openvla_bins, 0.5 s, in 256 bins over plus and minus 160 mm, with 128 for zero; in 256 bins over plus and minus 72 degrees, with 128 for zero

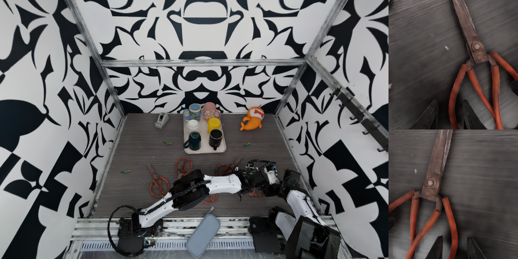R 377 307 891, -21 17 96, 97 -4 22, 30. L 279 295 900, 32 23 92, 89 27 -38, 30. Camera 901, 1 -63 -78

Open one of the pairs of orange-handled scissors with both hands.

128 128 128 127 128 128 10 128 129 129 128 127 128 10
